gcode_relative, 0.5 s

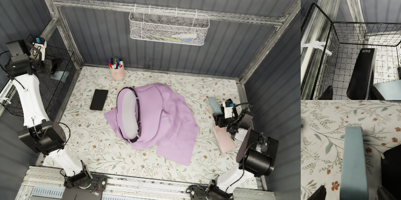R 424 -377 62, 78 27 -57, 30 -95 -4, 66. L 444 540 352, 74 26 -62, 10 -95 -28, 45. Camera -97 4 971, 53 3 -85, 10 -100 3

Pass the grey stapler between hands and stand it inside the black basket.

T1 G91 G1 X6.0 Y1.5 Z-14.1 A0.0 B0.0 C-0.5 S66.3
T2 G91 G1 X-6.4 Y-6.4 Z25.6 A0.0 B0.1 C0.3 S46.0
